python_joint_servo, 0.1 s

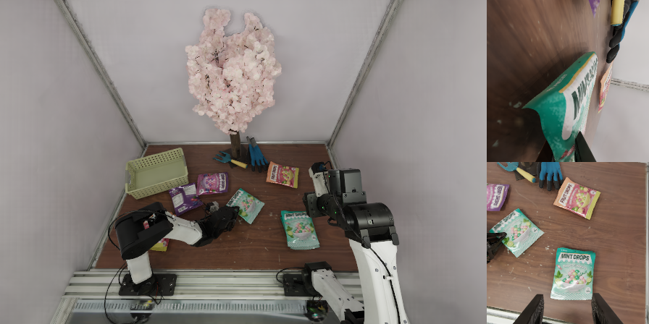R joints 6 52 84 -83 -2 -3, 191 -278 311, 62 11 -78, 16 -99 -1, 46. L joints -57 107 38 35 -22 -102, 294 -22 32, 74 -44 -51, 43 -27 86, 16. Camera -125 -71 871, 65 2 -76, 1 -100 -2
right.servo_j([0.105, 0.915, 1.469, -1.443, -0.039, -0.044])
right.gripper.move(0.046)
left.servo_j([-0.992, 1.864, 0.672, 0.619, -0.389, -1.788])
left.gripper.move(0.016)

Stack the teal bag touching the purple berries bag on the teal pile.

left.servo_j([-1.002, 1.685, 0.728, 0.407, -0.379, -1.777])
left.gripper.move(0.000)
